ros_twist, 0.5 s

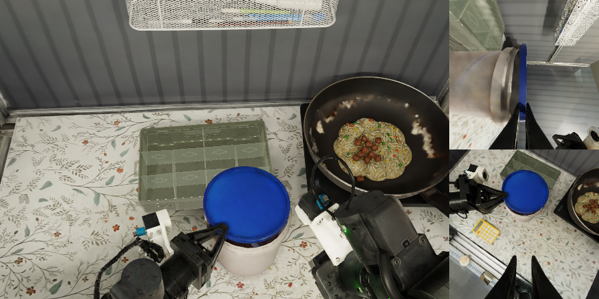R 229 -138 294, 44 32 -84, 58 -81 0, 22. L 320 12 189, 74 -67 -9, 7 -5 100, 9. Camera -5 -8 921, 56 2 -83, 1 -100 -1

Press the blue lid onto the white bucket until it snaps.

right_twist: {linear: {x: 0.000, y: 0.000, z: 0.000}, angular: {x: 0.00, y: 0.00, z: 0.00}}
right_gripper: {position: 0.022}
left_twist: {linear: {x: 0.000, y: 0.002, z: 0.000}, angular: {x: 0.00, y: 0.00, z: 0.00}}
left_gripper: {position: 0.000}
